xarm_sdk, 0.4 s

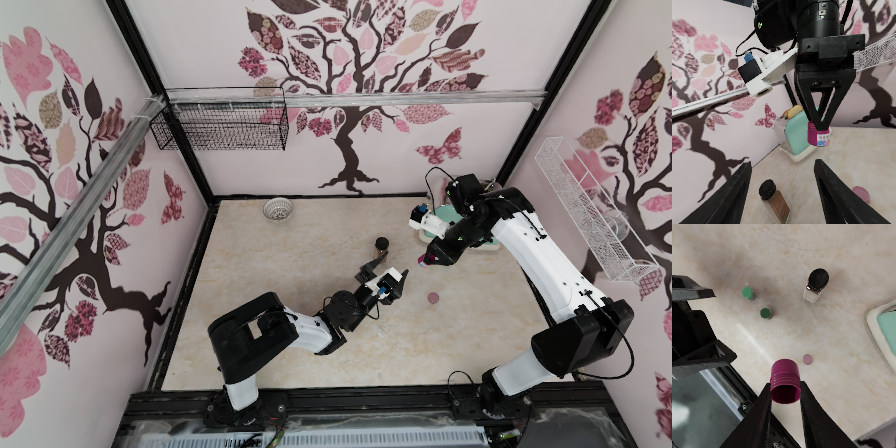R 287 -169 251, 13 35 -93, 75 -65 -14, 29. L 272 -73 243, 69 -69 20, -60 -71 -38, 61. Camera -125 74 890, 64 -1 -77, -2 -100 -1
right.set_servo_cartesian([287.4, -169.1, 250.7, -171.3, -19.9, 45.9])
right.set_gripper_position(273)
left.set_servo_cartesian([271.9, -73.3, 242.9, -61.9, -64.3, -160.8])
left.set_gripper_position(574)

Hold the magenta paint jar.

right.set_servo_cartesian([287.0, -167.5, 251.4, -170.8, -20.3, 45.8])
right.set_gripper_position(179)
left.set_servo_cartesian([270.6, -123.3, 223.1, -56.8, -63.5, -169.9])
left.set_gripper_position(583)
